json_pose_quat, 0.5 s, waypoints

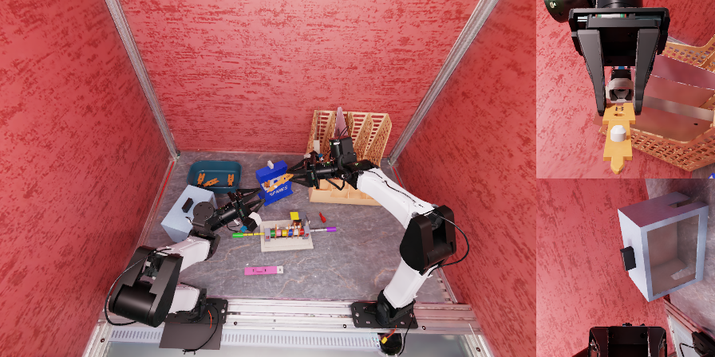R 373 5 272, 9 93 -36, -26 -33 -91, 25. L 293 110 256, 50 -85 14, -27 -31 -91, 40. Camera -135 86 872, 63 0 -77, 2 -100 2
{"right": {"position": [0.373, 0.005, 0.272], "rotation": [0.564, -0.814, 0.136, 0.038], "gripper": 0.025}, "left": {"position": [0.293, 0.110, 0.256], "rotation": [0.051, -0.294, 0.586, -0.753], "gripper": 0.040}}

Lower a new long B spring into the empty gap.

{"right": {"position": [0.373, 0.005, 0.271], "rotation": [0.562, -0.814, 0.137, 0.039], "gripper": 0.019}, "left": {"position": [0.308, 0.088, 0.258], "rotation": [0.043, -0.303, 0.587, -0.749]}}
